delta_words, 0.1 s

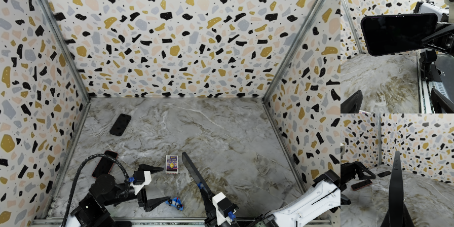R 116 601 198, -48 0 88, 88 -8 48, 10. L -16 638 239, 97 2 23, 23 6 -97, 92. Camera 889, 1 76 65, 100 -1 0

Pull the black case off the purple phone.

R right 0 tipaway 0 close 10 L right 1 up 28 away 4 tipnear 12 ccw 2 tipright 7 open 1
